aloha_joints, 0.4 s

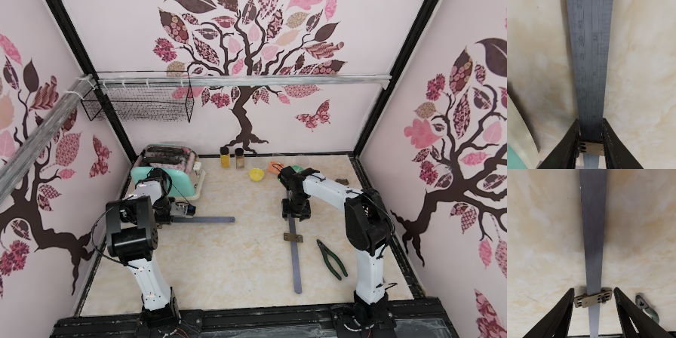R joints 28 117 89 -63 0 32, 336 -125 53, -1 0 -100, -7 -100 0, 52. L joints 11 110 73 -48 0 101, 356 375 28, 9 3 -100, -100 0 -9, 27. Camera -147 64 889, 67 -3 -74, -3 -100 2
[0.193, 1.912, 1.274, -0.841, 0.000, 1.759, 0.30, 0.495, 2.041, 1.559, -1.106, 0.000, 0.557, 0.58]

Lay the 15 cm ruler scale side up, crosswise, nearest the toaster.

[0.203, 1.939, 1.283, -0.893, 0.021, 1.759, 0.00, 0.495, 2.041, 1.559, -1.106, 0.000, 0.557, 0.59]
